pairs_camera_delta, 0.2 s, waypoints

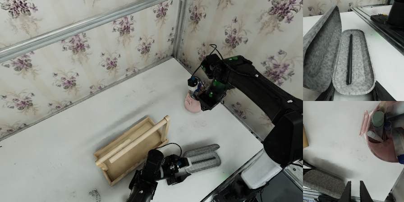R 229 27 705, -7 55 83, 76 -51 40, 15. L 145 284 703, 90 2 44, 24 82 -52, 61. Camera 758, 0 -53 -85

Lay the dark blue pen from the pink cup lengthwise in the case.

R: position x=-3 y=-17 z=+4 rotation rx=+0.9 ry=-6.2 rz=-14.4 grip=-1 | L: grip=-8
